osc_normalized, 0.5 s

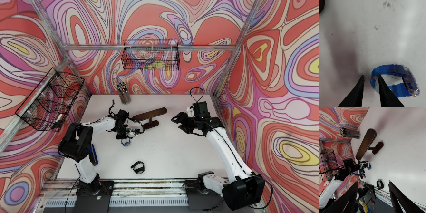R 282 -158 248, 42 60 -68, -26 -64 -73, 65. L 319 180 18, 10 -9 -99, -100 0 -10, 29. Camera -125 -61 899, 63 0 -78, -1 -100 0

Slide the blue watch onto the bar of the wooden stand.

[0.000, 0.000, 0.000, 0.000, 0.000, 0.000, -0.38, -0.001, -0.001, 0.000, -0.006, -0.007, 0.001, 1.00]
